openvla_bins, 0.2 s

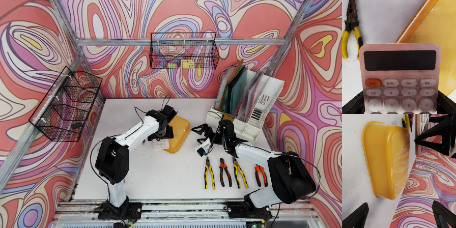R 140 115 879, -77 -7 64, -39 -74 -55, 90. L -59 126 888, -5 40 91, 99 -9 10, 86. Camera 885, -1 -63 -78

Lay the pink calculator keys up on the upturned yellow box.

128 128 128 128 128 128 255 146 116 139 127 154 159 222
